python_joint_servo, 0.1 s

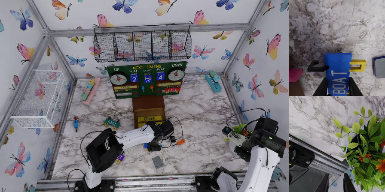R joints -36 52 58 -83 4 -77, 114 -398 188, 16 -18 -97, 62 -75 24, 25. L joints -59 113 77 -51 -4 28, 203 -2 38, 10 0 -100, -99 -5 -10, 31. Camera -89 36 945, 57 0 -82, -3 -100 -2
right.servo_j([-0.635, 0.902, 1.016, -1.447, 0.062, -1.336])
right.gripper.move(0.025)
left.servo_j([-1.031, 1.971, 1.349, -0.896, -0.076, 0.491])
left.gripper.move(0.031)

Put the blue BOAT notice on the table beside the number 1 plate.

right.gripper.move(0.026)
left.servo_j([-1.034, 2.005, 1.314, -0.854, -0.083, 0.488])
left.gripper.move(0.021)
